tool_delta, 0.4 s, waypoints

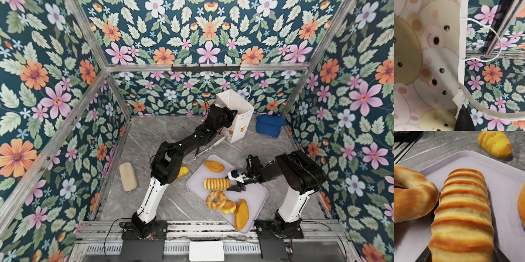R 155 862 331, -90 43 -8, -9 1 100, 54. L 203 607 631, 74 8 67, 6 -100 5, 0. Camera 881, -1 77 63, 100 1 0

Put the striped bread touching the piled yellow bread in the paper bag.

R514498484501500500496 L500493501503499500501
